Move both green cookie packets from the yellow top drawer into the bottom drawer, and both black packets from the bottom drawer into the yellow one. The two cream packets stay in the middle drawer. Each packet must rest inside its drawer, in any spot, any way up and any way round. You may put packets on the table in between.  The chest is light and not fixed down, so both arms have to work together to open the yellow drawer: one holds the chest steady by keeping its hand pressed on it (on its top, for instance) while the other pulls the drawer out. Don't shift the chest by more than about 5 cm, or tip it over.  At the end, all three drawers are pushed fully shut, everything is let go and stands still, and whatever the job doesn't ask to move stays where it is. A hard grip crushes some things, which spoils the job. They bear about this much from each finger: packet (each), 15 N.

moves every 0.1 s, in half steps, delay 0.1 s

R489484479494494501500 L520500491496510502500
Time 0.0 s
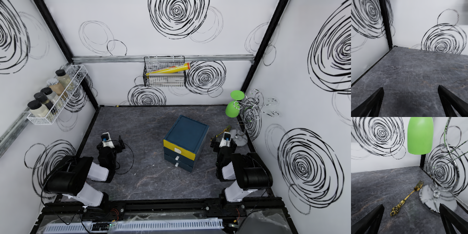C548 R574695380529513595596497472093 L404697379473515595596497528093

R476468456485488501500 L542502484492520502500
R476464452485488501500 L544502481492522502500
R469482446473484501500 L555504479490528503500
R465522444454482500500 L558514478485530506500
R460522438448480501500 L565516474483534507500
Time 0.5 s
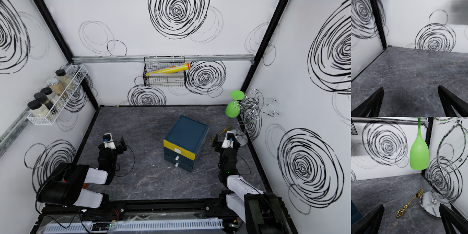C548 R571683372522513597598497478093 L410695377484517597599498516093

R470510453460486501500 L551514477485526506500
R471510450460486501500 L551520477483526507500
R470518444454484500500 L555524475481528508500
R464492429460482501500 L563522470481534508500
R472484445471486502500 L548518476485526506500
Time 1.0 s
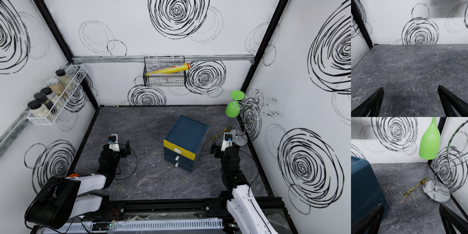C548 R564677362512529595599494490093 L421695373501523597600500499093

R473482442471486502500 L550520475483526507500
R473492437465486503500 L554522473483528507500
R466470425468484504500 L564516472483534507500
R476468443478488505500 L549506481489526506500
R478474442474488503500 L553504480489528506500
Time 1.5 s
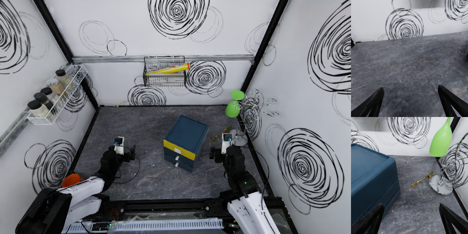C548 R556669351498541591600495504093 L430698367516532593598502482093

R477478437470490500500 L559498479489530506500
R467464434470486500500 L570492478491534505500
R463464449470486498493 L578488472490538503500
R471476463468490495493 L582494462490538503500
R475484475468494492500 L578494460490536503500
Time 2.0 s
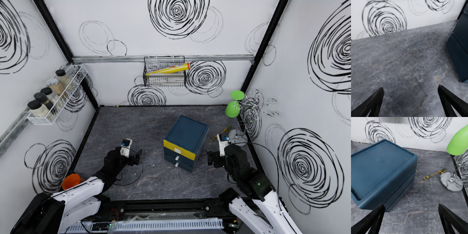C548 R547662342485556581598497520087 L443699362534540585593502463093

R470488491471492493491 L578494455495534503489
R466486505476490493491 L576492455496532502489
R463486516477488494500 L578490451500530500493
R468488513483488498500 L557486467501520497500
R461490521485484497490 L554482466503516496488
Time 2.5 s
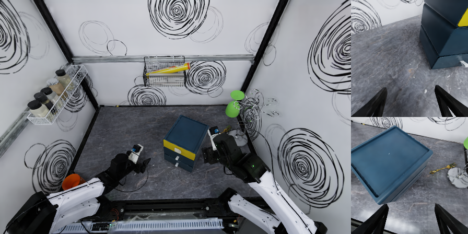C548 R538661344482571568596497529076 L459701351553545572580501440079

R454490529484480495490 L555482463504512495489
R443486542484476495494 L566484453506516494494
R454490536486478496500 L548484467505508493500
R453490535488478495489 L544484472507504492487
R453488535489476497489 L545482469508502489487
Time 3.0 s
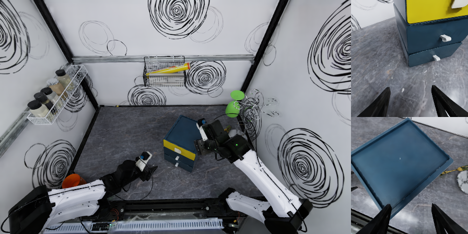C548 R529662352479581555592496540060 L470702341562544565572501431062

R450478538490476499494 L551482463509506488493
R457486534489480497500 L541482471509502488500
R472490520492484498500 L525482487508496489500
R477492512492486498493 L519484490508496489491
R482490510495488498493 L517486493506496490491
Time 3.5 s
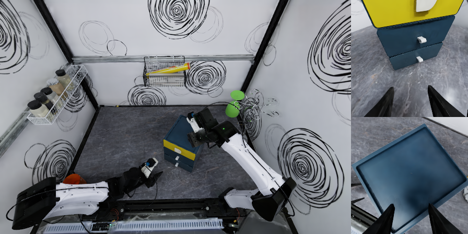C548 R522662358476585547587498549053 L478701334567541562568502426053

R483488514495488498500 L518488490507498492495
R484492513495490498500 L516488491505498493500
R487492509495492498500 L514486492504498491500
R487492509495492498500 L512488493504498491500
R489492508495492498500 L513488495504498491500
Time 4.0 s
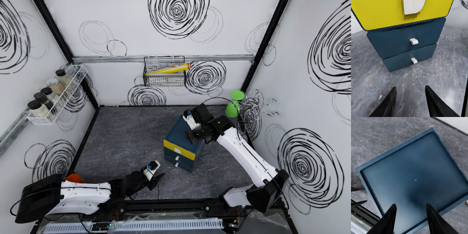C548 R518661361475586543585498553051 L481701331568539562566502425050

R487492509495492498500 L514488492505498493500
R491492505497494499500 L509488495503498494500
R496492502 L506486499503496494500
R501492497 L503486505502496492500
R501492497 L503486505503496494500
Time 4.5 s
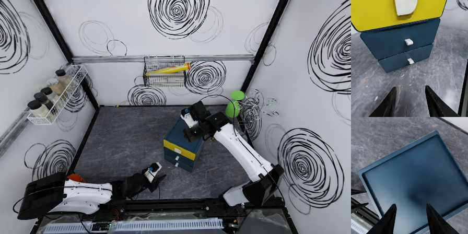C548 R517662362474587541584499555051 L482701330569538561566503425050

R501492497 L503488505503496494500
R501492497 L502490504502496495500
R500492500 L502492504
R500492500 L501494502
L501496502
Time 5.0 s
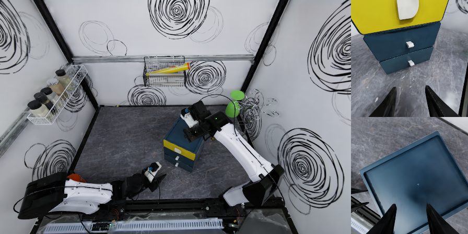C548 R517660362474587541583499556051 L482700330569536563567502426050

hold
hold
hold
hold
R498516508 L515512506500492500500
R495530516500498500500 L528524514498482501500
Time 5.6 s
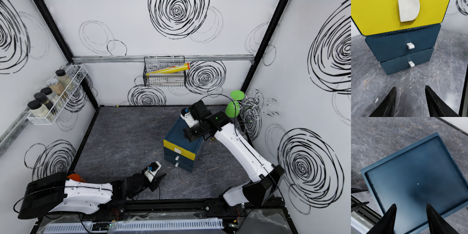C548 R517660362474587541583499556051 L482701330568536564568501426050

R495536516 L547536527500470500495
R495540512 L559524541502460492495
R495526507 L548498538504466486500
R495520507 L545498542505462484500
R496518505 L544506544504458486500
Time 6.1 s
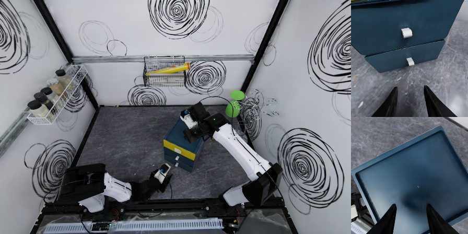C548 R517665363474588540583499556051 L492710334556540573579504438046

R497518504 L538516536502466492500
R498518501 L529516541503474496495
R498516501 L523510551503478496495
R498520501 L525510555502484499500
R498520501 L521508555500488500500
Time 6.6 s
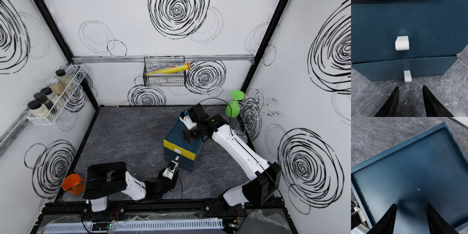C548 R517669364474588539583499556051 L501714341545537581587502451042

R498512501 L507502537500494500495
R499510498 L502504521501498502495
R501510497 L500506509499500503493
R503510496 L501508506499500503493
R503510496 L501506506500500504493
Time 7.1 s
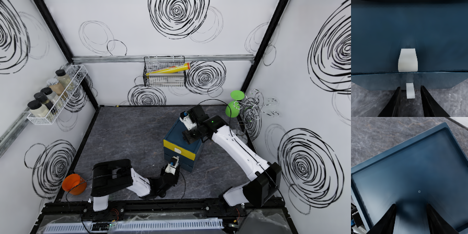C548 R516669364473587541583499556051 L502714345543536583589501454032

R503512496 L501506506500502504493
R503512496 L501504506499502503493
R503510496 L500502504499500503493
R503510496 L501502502499500503493
R503510496 L502502499499500503493
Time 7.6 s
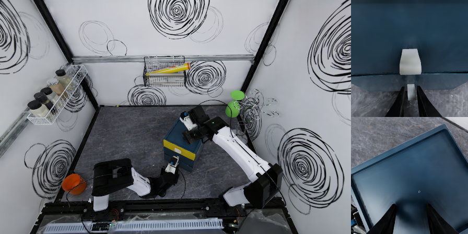C548 R516669364472586542583499556051 L502714346543536583589501454018

R503510496 L499506498499500503493
R503510496 L497508499500500504493
R503510496 L497506499499502503494
R503510496 L499504498499502503495
R503510496 L499502498498502501495
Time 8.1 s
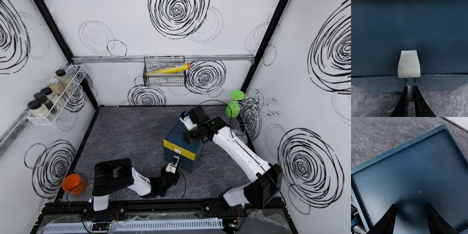C548 R516669364472586542583499556051 L502714346542537583589502454013

R503510496 L499502498498502501495
R503510496 L492502486498502501506
R503510496 L487502475
R503510496 L474502452491500505500
R503510496 L462502434482500510500
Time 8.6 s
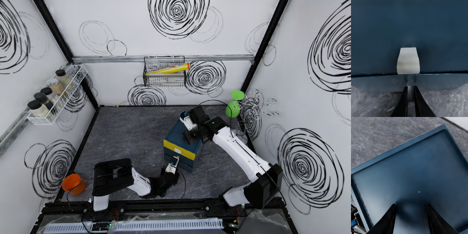C548 R516669364472586543583499556051 L501715345542538582588503453013

R503510496 L454500423475498513500
R503510496 L452508419468498517500
R503510496 L449514418465498519500
R503510496 L448514417462498518500
R503510496 L446512418462496518500
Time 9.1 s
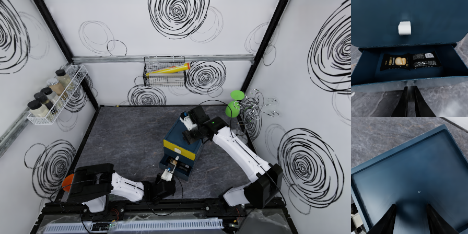C548 R516669364472586543583499556051 L494714331539554575588503453013

R503510496 L446514418461496521500
R503510496 L446516413460498522500
R503510496 L443522411456498524500
R503510496 L445522419459500525500
R503510496 L449518427464500522500
